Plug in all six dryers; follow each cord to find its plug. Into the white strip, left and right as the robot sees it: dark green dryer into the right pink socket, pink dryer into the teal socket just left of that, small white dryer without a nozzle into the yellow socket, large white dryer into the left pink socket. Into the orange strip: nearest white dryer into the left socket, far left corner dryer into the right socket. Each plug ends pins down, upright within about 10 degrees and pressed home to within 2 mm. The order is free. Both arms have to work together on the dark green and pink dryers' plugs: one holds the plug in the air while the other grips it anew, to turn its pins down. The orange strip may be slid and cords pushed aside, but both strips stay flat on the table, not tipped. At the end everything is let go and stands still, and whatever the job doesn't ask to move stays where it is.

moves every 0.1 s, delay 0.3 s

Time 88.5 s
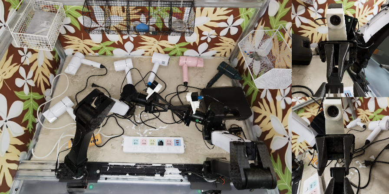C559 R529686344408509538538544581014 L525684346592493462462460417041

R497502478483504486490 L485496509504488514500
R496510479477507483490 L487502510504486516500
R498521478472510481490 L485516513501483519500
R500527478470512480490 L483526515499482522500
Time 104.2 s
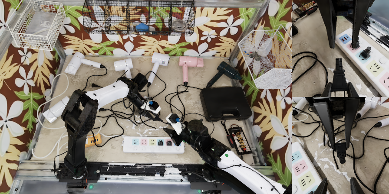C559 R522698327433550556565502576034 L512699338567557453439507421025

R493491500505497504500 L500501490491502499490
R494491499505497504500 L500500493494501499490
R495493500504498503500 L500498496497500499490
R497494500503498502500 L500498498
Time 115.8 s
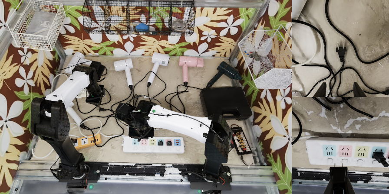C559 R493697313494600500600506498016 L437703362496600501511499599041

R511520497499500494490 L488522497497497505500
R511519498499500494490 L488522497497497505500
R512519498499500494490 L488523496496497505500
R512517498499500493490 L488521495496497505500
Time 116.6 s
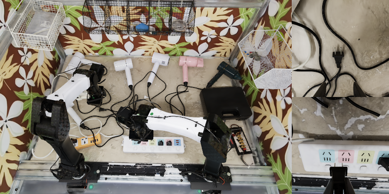C559 R492704313494600499600506497016 L436707363496600504507496600041

R514510497498500493490 L489516494495498505500
R513509498499500493490 L490514494495498505500
R511506498499499494490 L493508496497499503500
R509503499500499496490 L496502499
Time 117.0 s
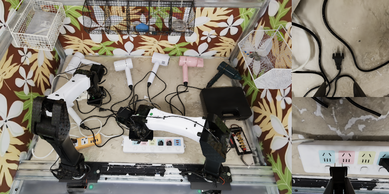C559 R493705313495600499600505497016 L435708363494600503506497600041

R506501500
R504500500
R501498501
R500498501
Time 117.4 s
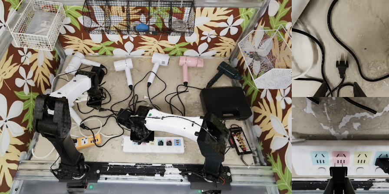C559 R495707312499600498600500497016 L433711362491600500504501600041

R499498501
R499498500
R499498500
R499498500
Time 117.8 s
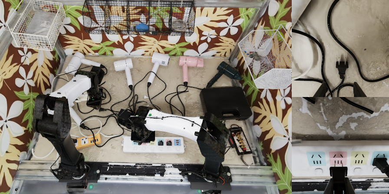C559 R496707312501600498600499497016 L433711362491600500504501600041

R499498500
R499498500
R499498500
R499498500
R499498500
R499498500
R499498500
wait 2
R499503496 L499508501
R499507492 L497517503
R500507493 L497517503
R498507495 L497521502
R496505498 L498520503
R496505499 L499520503
R497505498 L499516503
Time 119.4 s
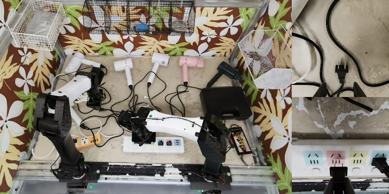C559 R497708311502600498600498498016 L432714363490600499504501600041

R498505498 L499514503
R498505498 L499513502
R498505498 L499514501
R498504498 L500515500
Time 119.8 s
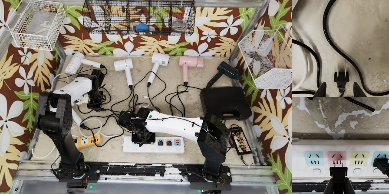C559 R496708311501600498600499498016 L432718363490600499504502600041

R498504499 L500515501
R498503499 L500514501
R499502500 L500510500
L500507500
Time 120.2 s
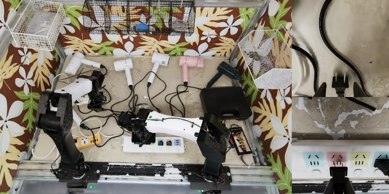C559 R496709311501600498600499497016 L431721363491600499504501600041

L499506500
L499505499
L499505499
L500504499
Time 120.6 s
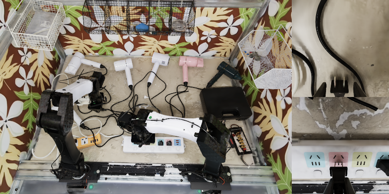C559 R496709311500600499600500497016 L431723363491600500504501600041

L500503500
L500502500
hold
hold
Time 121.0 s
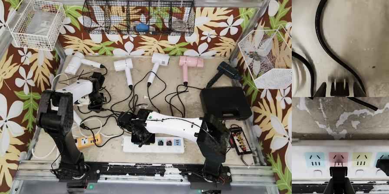C559 R496709311500600499600500497016 L431724363491600500504501600041

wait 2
R500501498
R500500497
R500501497
R500503498
R501503499
R500503500
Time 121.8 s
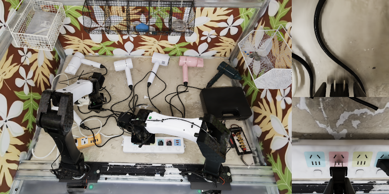C559 R496709311500600499600500497016 L431724363491600500505500600041

R499503500
R498503500
R499504500
R499504500
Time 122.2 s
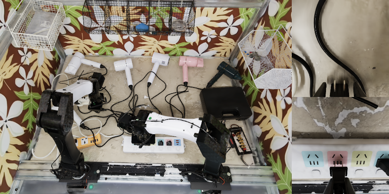C559 R496710310501600498600499497016 L431724363491600500505500600041

R499503500
R498503500
R498503500
R499503500
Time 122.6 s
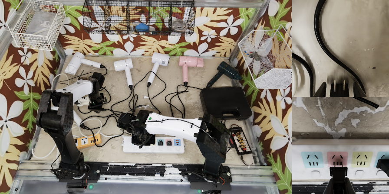C559 R496711310500600498600500497016 L431724363491600500505501600041

R499503500
R499503500
R499502500
R499502500
R499499500
R499495500
R499494500
R498493501
R498495501
R498496501
R498497501
R498498501
R498497501
R498497501
R498497501
R498497501
R498497501
R498497501
R498498500
R499497500
R499496500
R500497500
R501497500
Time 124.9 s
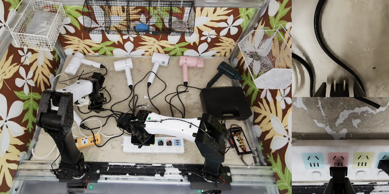C559 R496711310501600498600499497016 L431724363491600500504501600041

R502498499
R502499499
hold
hold
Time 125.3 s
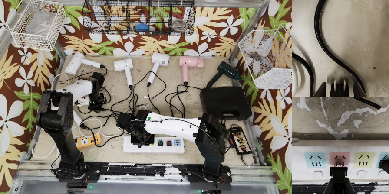C559 R495710310500600498600500497016 L431724363491600500504501600041

hold
R501492500
R500485500
R500485500
R500489500
R502497499
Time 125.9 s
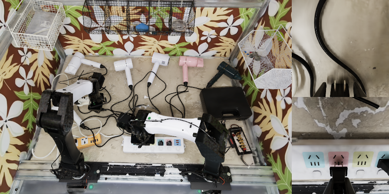C559 R496710310501600498600499497016 L431724363491600500504501600041

R502500499
hold
hold
hold
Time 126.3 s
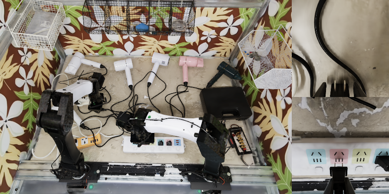C559 R495708310501600498600499497016 L431724363491600500504501600041

hold
R501502499
R501504499
R500506500
R499506500
R498505501
R498504501
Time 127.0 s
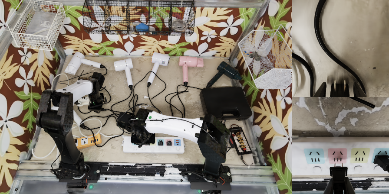C559 R496708310501600498600499497016 L431724363491600500504501600041

R498503501
R498503501
R498502501
R499502501
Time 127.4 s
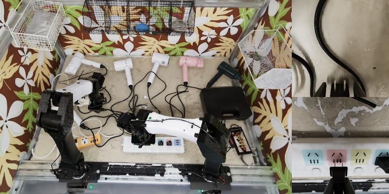C559 R496709310501600498600499497016 L431724363491600500504501600041

R499502501
R499502500
hold
hold
hold
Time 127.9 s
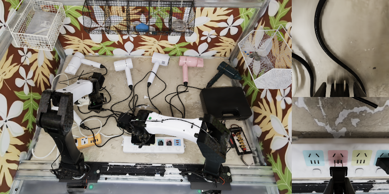C559 R496709310500600498600500497016 L431724363491600500504501600041

hold
R500501500
R500502500
R500502500
R500503500
R500503500
R500504500
R500504500
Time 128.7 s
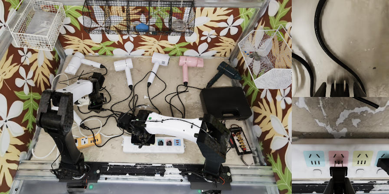C559 R496710310500600498600500497016 L431724363491600500504501600041

R500504500
R500504500
R500505500
R500508500
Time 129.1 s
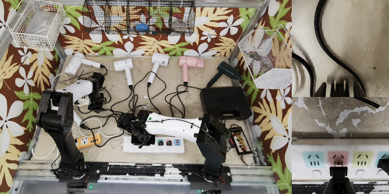C559 R496710310500600498600500497016 L431724363491600500504501600041

R500511501
R500514500
R500515500
R500516500
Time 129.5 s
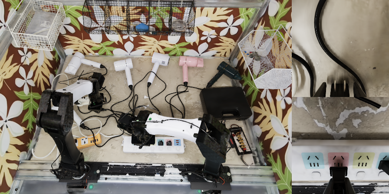C559 R496711310500600499600500497016 L431724363491600500504501600041

R500518500
R501521500
R502523499
R502522499
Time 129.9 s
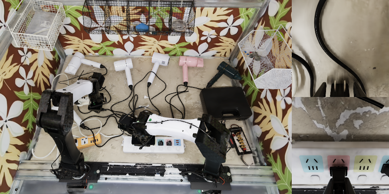C559 R496713310499600499600501497016 L431724363491600500504501600041

R501522499
R502518499499500497490
R502514499499500497490
R502510499499500497490
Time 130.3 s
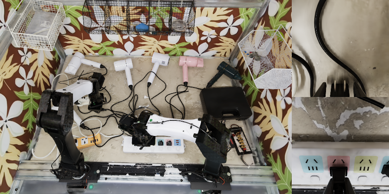C559 R496713310498600500600502497016 L431724363491600500504501600041

R501506499499500497490
R501506499499500497490
R500507500
R500507500
R500508500
R500508500
R500507500
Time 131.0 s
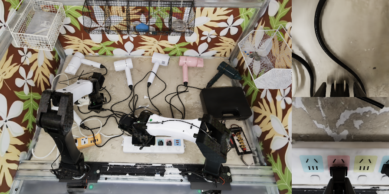C559 R496713310498600500600502497016 L431724363491600500504501600041

R500508500
R500507500
R500507500
R500505500
R500502500
R500506499
R500511500
R500511500
R500515500
R500519500
R500522499
R501526499499500497490
R501528499498500497490
R501527499498500497490
R501524500499500497490
R502519499498500497490
R502515498498500497490
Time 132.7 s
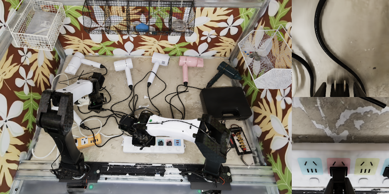C559 R496714310498600500600502497016 L431724363491600500504501600041

R502511498498500497490
R501507499498500497490
R501503499498500497490
R500502499498500497490
R500503499498500497490
R500503499
R500503499
R500503499
R500503499
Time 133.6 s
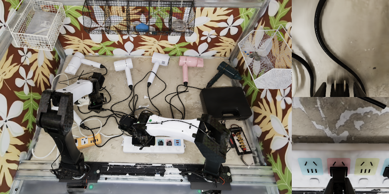C559 R496714310498600500600502497016 L431724363491600500504501600041

R500503499
R500503499
R500503499
R501503499
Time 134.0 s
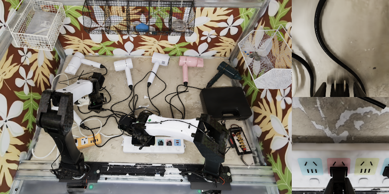C559 R496714310500600499600500497016 L431724363491600500504501600041

R501503499
R501502499
R501502499500500500521 L500500500500500500460
R501502499500500500521 L500500500500500500460
R501502500500500500518 L501500500500500500476
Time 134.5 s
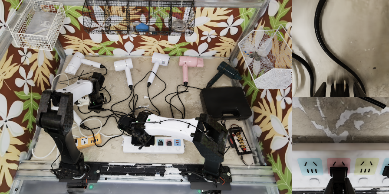C559 R495714310500600499600500497016 L431724363491600500504501600041

L500500500500500500476
R500498501 L500500500500500500476
R500497501
R499487502
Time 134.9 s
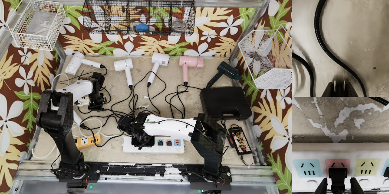C559 R496716310501600497600499497035 L431724363491600500505501600024

R498476502
R498461502503499502500 L500490500
R497448503504498503500 L500480500
R498452505508495505500 L502465500
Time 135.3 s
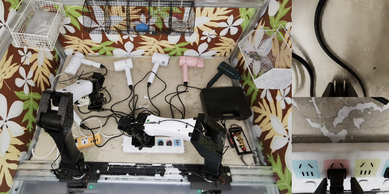C559 R496716310502600497600498497035 L431724363491600500504501600024

R500463506512492505500 L504452503502501499490
R504478505511492503500 L504454503503501499490
R501483508514490504500 L511456496501505496490
R500485511517488506500 L517460488498508493490
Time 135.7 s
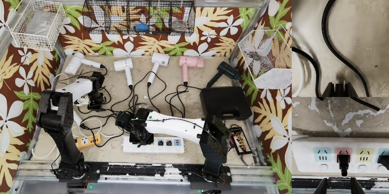C559 R494705311497600501600504498035 L431721362490599497504504600024

R495483513520485509500 L524461483497511490490
R491480515522484511500 L530460481497513489490
R488480517524484513500 L533463480497515488490
R486481518524484513500 L534465480496515487490
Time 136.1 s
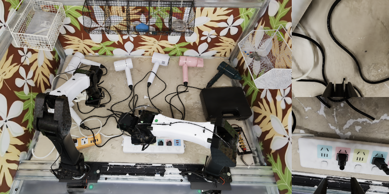C559 R495701311493599512599506508035 L432711362493600496507504600024

R486481519524484513500 L533470479496515486490
R483479519525484514500 L532472479496515486490
R482479519525484515500 L533474479497515486490
R481479518525484515500 L534475480497515486490
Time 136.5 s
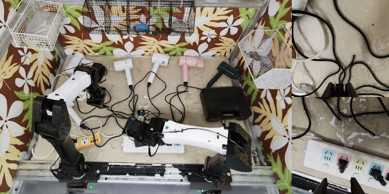C559 R495698313482594527596511526035 L441703357503600491520509598024

R480478518525484516500 L534478480498515486490
R479477518526484516500 L533480480497515485490
R479476517526484517500 L533483480497515485490
R478474517526484517500 L533485481498515485490
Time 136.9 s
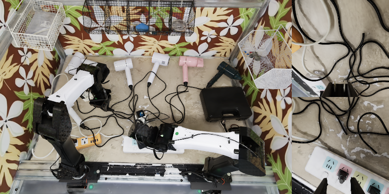C559 R494698316468586540589514543035 L449699350511598482535513593024

R478473517526485518500 L534489481498515485490
R477472518525485519500 L534493481497514485490
R480472515520489516500 L524494485498510488490
R478473516517492515500 L521499486497509490490
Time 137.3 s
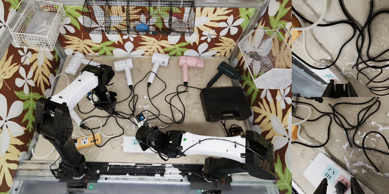C559 R492698318453574548579511560035 L458697345520595475549513586024

R477475514514493514500 L520502486497509491490
R479480514512493513500 L521504487497509491490
R483486512509495510500 L519504490498507492490
R483488510507496508500 L514504494499505493490
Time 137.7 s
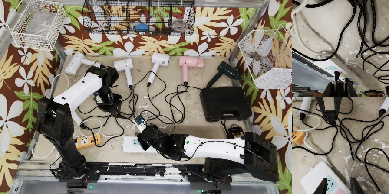C559 R489697321441561553571507570035 L464697341526592470558510581024

R483487509506497508500 L512504496499504494490
R484488510505498507500 L511504496499504495490
R486489511504499507500 L511504496499504495490
R486488511504499507500 L510504496499503495490
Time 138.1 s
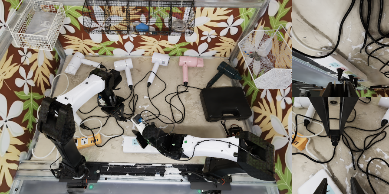C559 R486698324437556554568506574035 L467698338528590466564509577024

R485488511503499507500 L510504496500503495490
R486485509503499507500 L509503497500502496490
R487483508504499507500 L508501498500502497490
R488480507504500507500 L508500498500502497490
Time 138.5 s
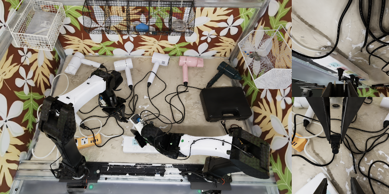C559 R484700325436555554567505574035 L469699337529589464565509575024

R488479507504500507500 L507500498500502497490
R489480507504500507500 L507499499500502497490
R489480507504500507500 L507499499500501497490
R490482506503500506500 L506500499
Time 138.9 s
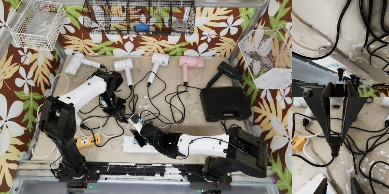C559 R484701326436555553567505574035 L469700336530588463566509575024

R493487505502500505500 L504499500
R497493503
hold
R501502499
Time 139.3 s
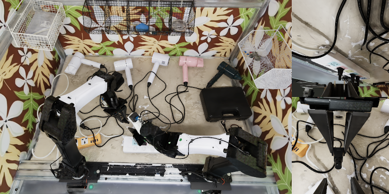C559 R481697327433551555566507575035 L471700336531588463567507574024

R501503499
R501503499
R501503499
R501502499
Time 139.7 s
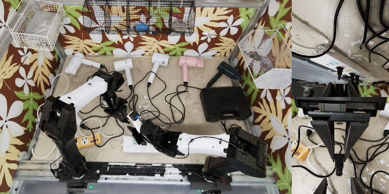C559 R480695328432549555566507575035 L471700336532587463567507574024

R501502499
R501502499
R501502499
R501502500
R501502499
R501502499
R501502500
R501502500
R501502499
R501502499
R501502500
R497501504499501498500
R492501508
R489499510
R489493510499501500500
R490492508
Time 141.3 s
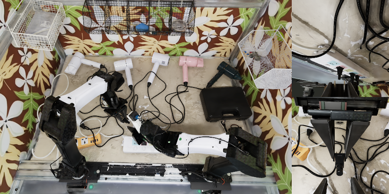C559 R480696328433550555566507575035 L471700336532587463567507574024

R490494507
R490498507
R490498507
R489495508
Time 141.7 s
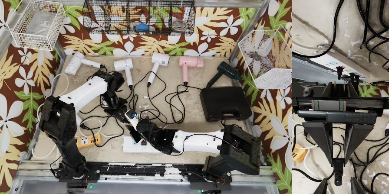C559 R478697330434552555567507574035 L471700336532587463567507574024

R490491507501500503500
R491489505501500504500
R492487504502499504500
R493487504502499504500
